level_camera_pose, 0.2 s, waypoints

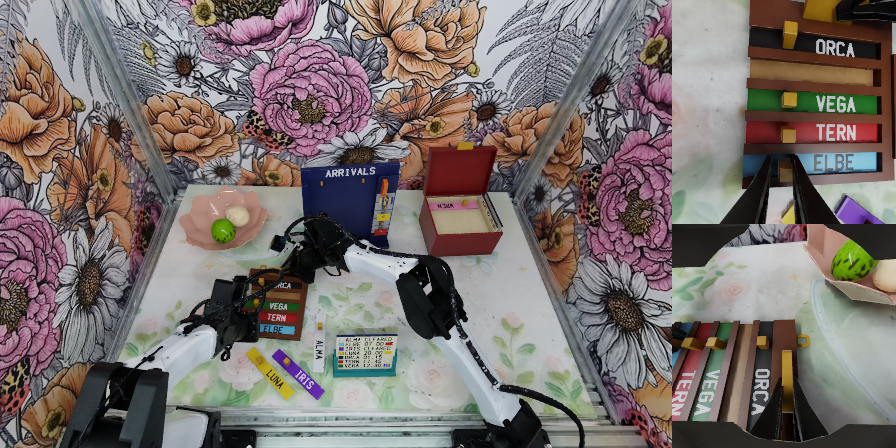R -125 853 558, -78 63 6, 8 1 100, 10. L -199 860 402, 12 88 46, 99 -10 -7, 19. Camera 887, 1 76 65, 100 -2 0
R469713389422563506508501600010 L450715350512588546599490493019

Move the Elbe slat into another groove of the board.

R468714390423563509511500599000 L446715350509588546600493494018
